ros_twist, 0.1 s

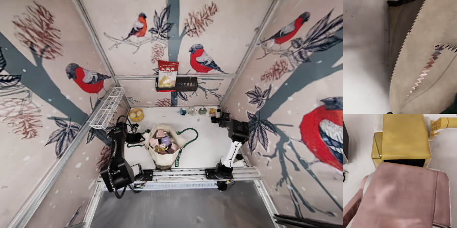R 529 -432 35, 79 1 -61, 1 -100 0, 69. L 220 280 174, 25 -53 -81, -5 -84 54, 10. Camera -120 59 884, 65 -1 -76, -2 -100 0

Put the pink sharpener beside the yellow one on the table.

right_twist: {linear: {x: -0.003, y: -0.018, z: -0.005}, angular: {x: -0.02, y: 0.01, z: -0.09}}
right_gripper: {position: 0.031}
left_twist: {linear: {x: 0.000, y: 0.000, z: 0.000}, angular: {x: 0.00, y: 0.00, z: 0.00}}
left_gripper: {position: 0.005}
